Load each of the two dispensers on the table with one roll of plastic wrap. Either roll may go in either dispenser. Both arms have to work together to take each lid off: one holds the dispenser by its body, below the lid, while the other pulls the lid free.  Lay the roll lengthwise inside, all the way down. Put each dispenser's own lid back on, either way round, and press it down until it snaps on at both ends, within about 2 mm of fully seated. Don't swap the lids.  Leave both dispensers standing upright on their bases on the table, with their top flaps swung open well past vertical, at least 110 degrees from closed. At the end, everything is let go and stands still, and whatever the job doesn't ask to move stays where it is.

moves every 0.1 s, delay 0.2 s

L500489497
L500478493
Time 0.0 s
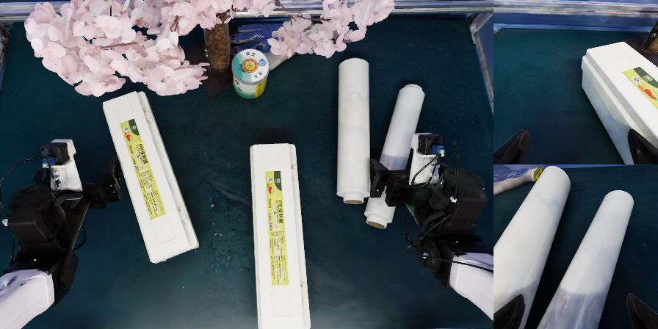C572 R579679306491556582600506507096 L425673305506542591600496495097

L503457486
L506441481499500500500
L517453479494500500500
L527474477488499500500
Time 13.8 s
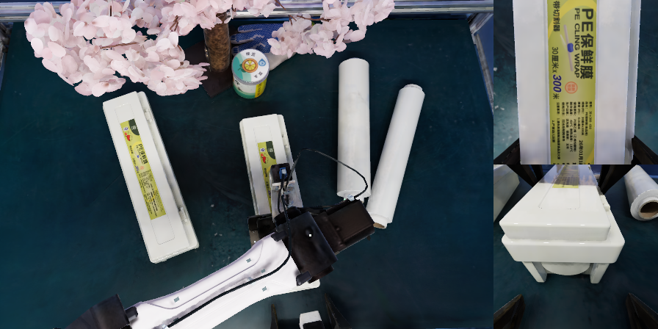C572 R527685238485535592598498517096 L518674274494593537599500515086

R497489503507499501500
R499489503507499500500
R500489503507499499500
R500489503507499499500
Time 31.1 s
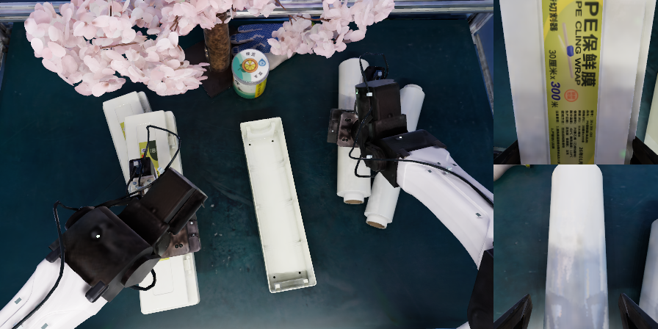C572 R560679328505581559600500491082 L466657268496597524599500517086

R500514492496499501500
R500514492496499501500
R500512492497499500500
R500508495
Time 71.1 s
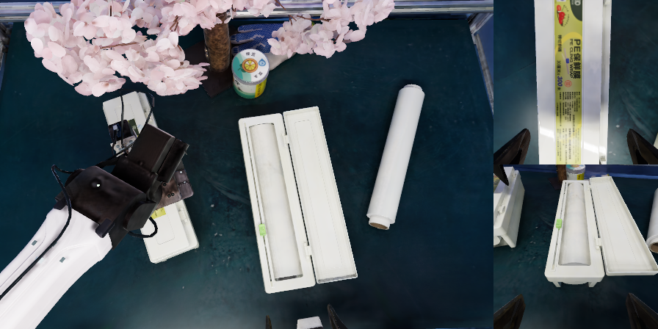C572 R523662235488547587599499515096 L459662289489593536594498535096

hold
hold
hold
hold
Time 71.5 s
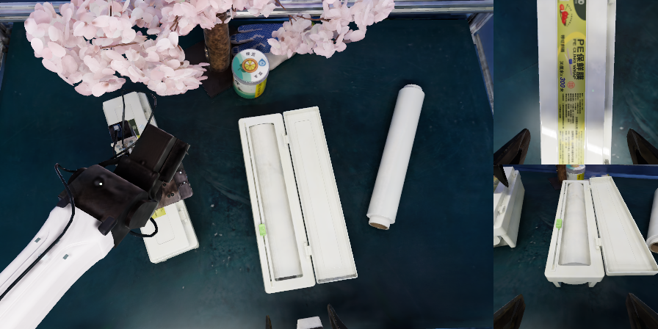C572 R523662235488547587599499515096 L458663289487593535594500535096

L502498501
L502498501
L502498501
L501498501
L501498502
L501498502
L502498501
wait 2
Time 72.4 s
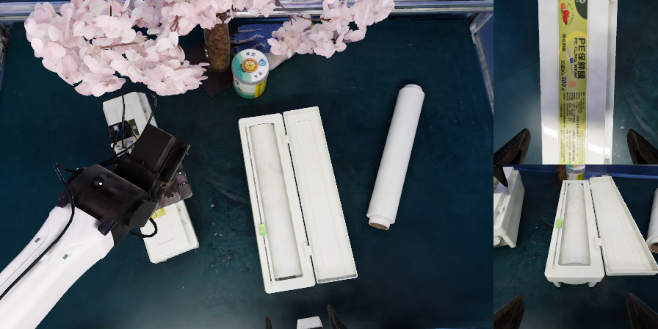C572 R523662235488547587599499515096 L458663289487593535594500535096

hold
L500503499
L500507498
L500514498
L499520497
L498519497
L500517499
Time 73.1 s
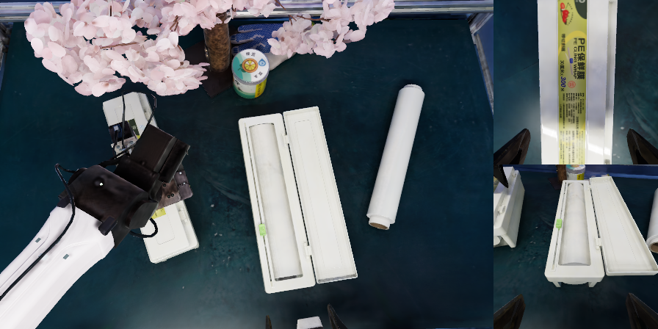C572 R523662235488547587599499515096 L458664288487593534594500535096

L500516501
L500517500
L500518499
L500518498
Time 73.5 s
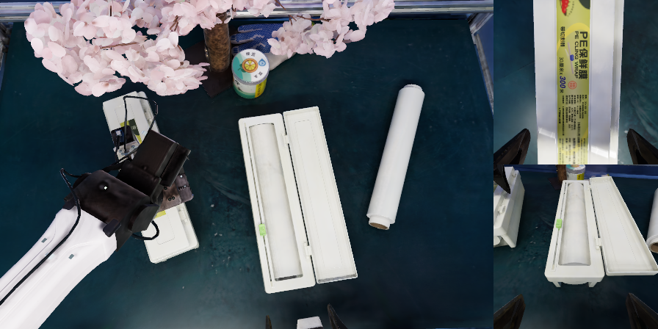C572 R523662235488547587599499515096 L458667288487593535594500535096

L500518498
L499516498
L499514498
L499512498
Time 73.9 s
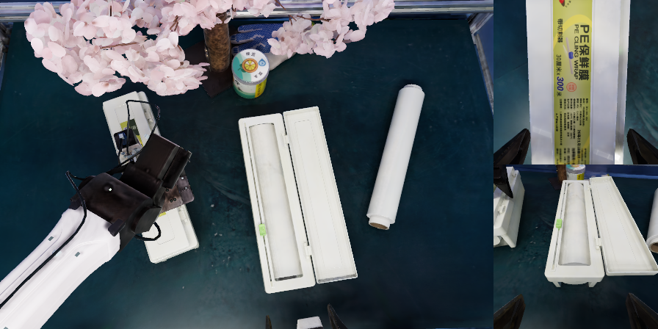C572 R523662235488547587599499515096 L458670288487593535594500535096

L499511498
L499510497
L499510497
L498509496
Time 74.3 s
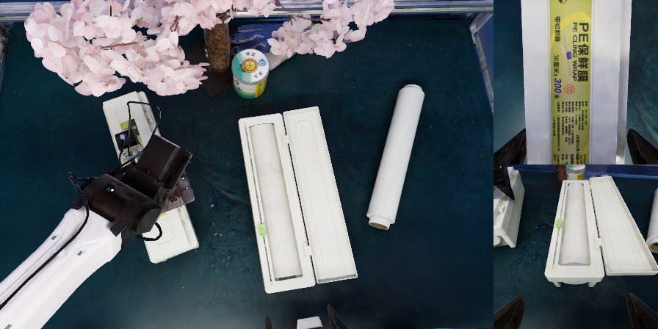C572 R523662235488547587599499515096 L458671289487593535594499535096

L498510496
L498508497
L500504499
hold
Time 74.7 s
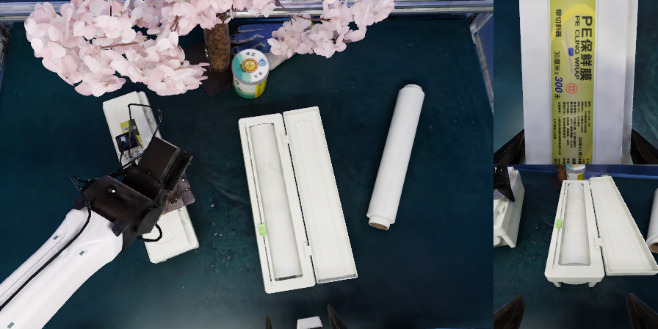C572 R523662235488547587599499515096 L457673288487593535594500535096

hold
hold
hold
L500500499500501499460
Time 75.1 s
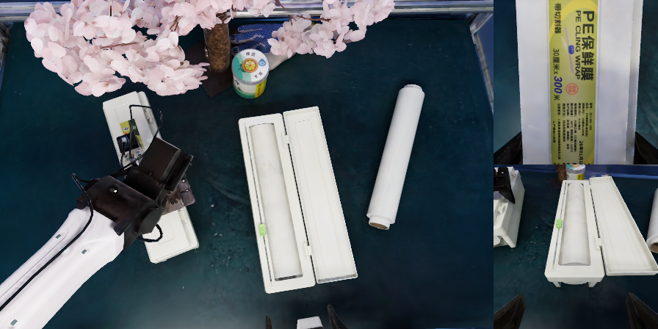C572 R523662235488547587599499515096 L457674288487593534594500535096

L500500499500500499460
L500500499500500500460
L500500499500500500460
L500500499500500500460
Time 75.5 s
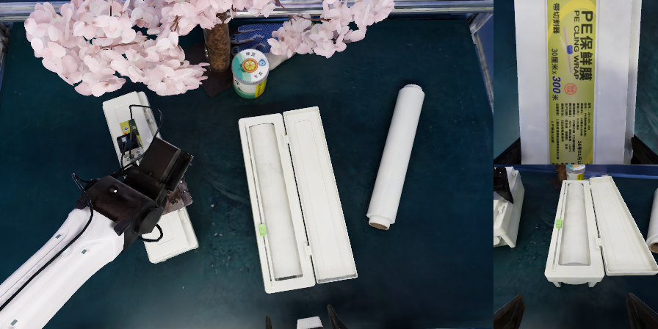C572 R523662235488547587599499515096 L458674288487593534594500535086

R492500500501499500500 L500496499
R484500500502498500500 L500492499
R470500500504496501500 L503489493
R460498501505494502500 L507486488501498499490
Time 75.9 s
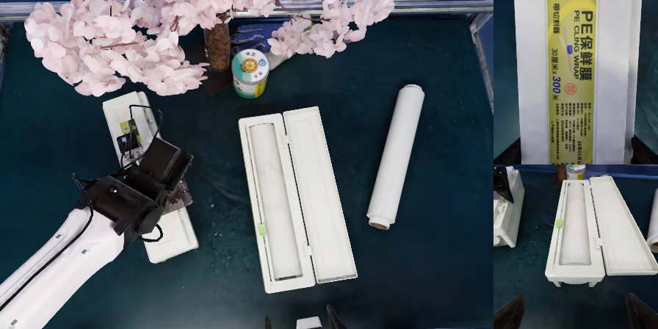C572 R522663235487547587599498515096 L458674288487593534594500535086

R467496502505495502500 L507486488
R465495503506495503500 L504490492
R461494503507494502500 L500495498502498499490
R468495503506495502500 L499496500502498499490
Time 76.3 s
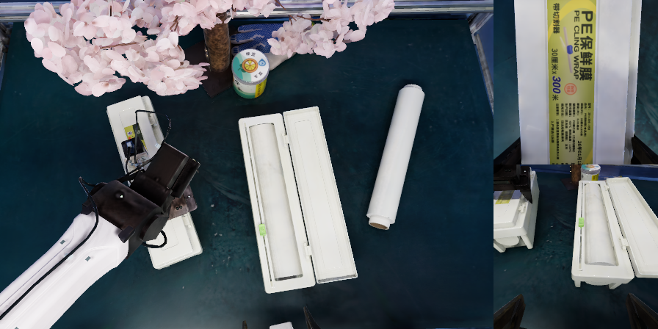C572 R513664233483545588598499520096 L460673285487593533594501535086

R464496504507495502500 L498497500
R460497505507495503500 L499498500
R466497505506496502500 L499498500
R465501509506496503500 L499498500
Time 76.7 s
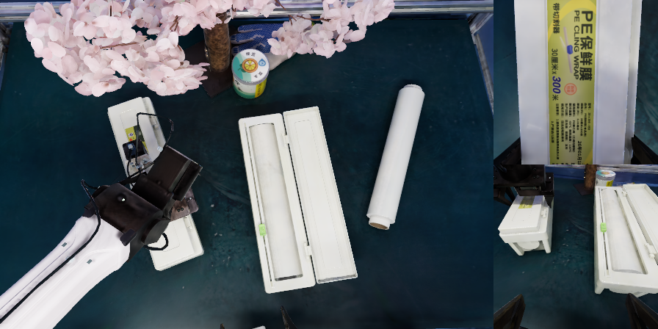C572 R503664233478541588597498525096 L460674285487593534594500535086

R464504513507495503500 L499499499
R470503513506497503500 L498499499
R472509517506497503500 L498499499
R473514520506496503500 L498499498
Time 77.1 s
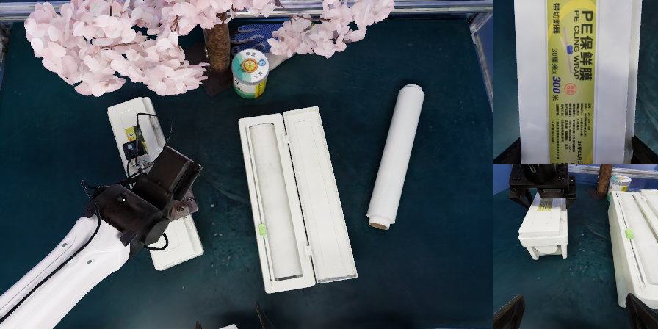C572 R493667235473538589596498529096 L460674285487593534594500535086

R480513517505497502500 L498499498
R480516520505497502500 L498499499
R477515521504497504500
R480514517503497504500
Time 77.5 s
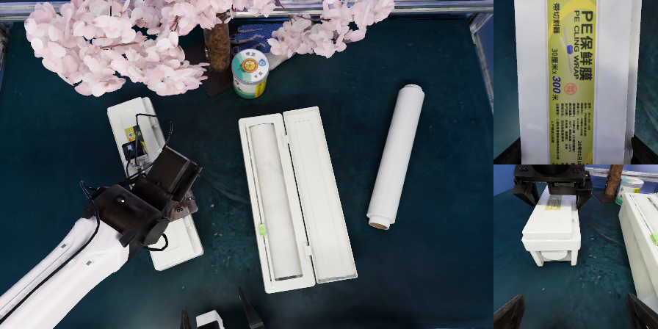C572 R486672241471534590595496532096 L460674285487593535594500535086

R482515517502497504500
R482512515501496504500
R482512514501496504500
R485512513501496503500
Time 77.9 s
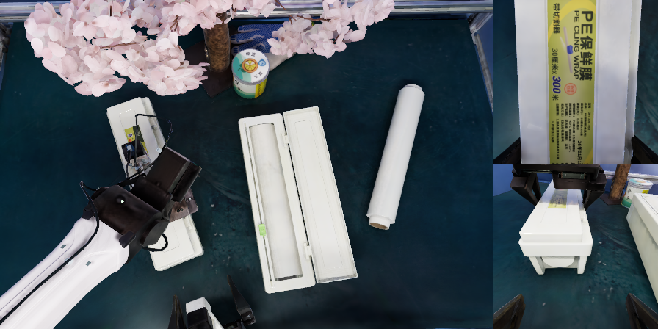C572 R481677246470530590594495533096 L460674285487593535594500535086

R489507509500497504500
R489504507500497504500
R490503507500497504500
R491505507500497503500
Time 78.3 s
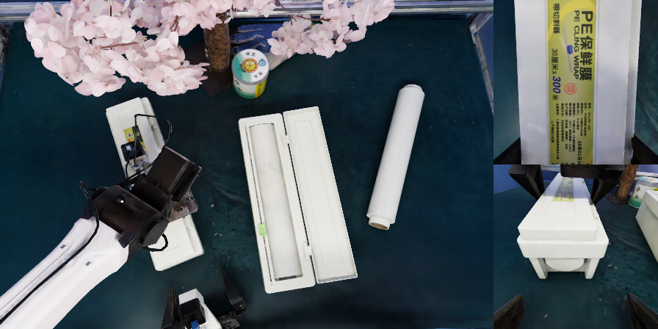C572 R478681249468529590594495535096 L460674285487593535593499536086

R491505508500498503500
R491504507500498504500
R490503506499498504500
R489502506499497505500
